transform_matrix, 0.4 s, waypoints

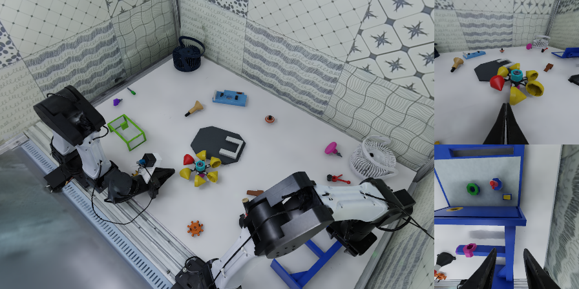R 314 -487 74, 0 1 -100, -18 -98 -1, 39. L 177 24 58, 94 -27 -19, -27 -96 0, 0. Camera -112 -423 856, 46 40 -79, 66 -75 0
right matrix: 0.984 -0.176 0.003 0.314 -0.176 -0.984 0.011 -0.487 0.001 -0.011 -1.000 0.074; gripper: 0.039
left matrix: 0.183 -0.272 0.945 0.177 -0.057 -0.962 -0.266 0.024 0.982 -0.005 -0.191 0.058; gripper: 0.000

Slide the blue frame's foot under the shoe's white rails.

right matrix: 0.984 -0.176 0.015 0.317 -0.175 -0.984 -0.003 -0.486 0.015 0.000 -1.000 0.049
left matrix: 0.182 -0.272 0.945 0.177 -0.055 -0.962 -0.266 0.024 0.982 -0.004 -0.190 0.058
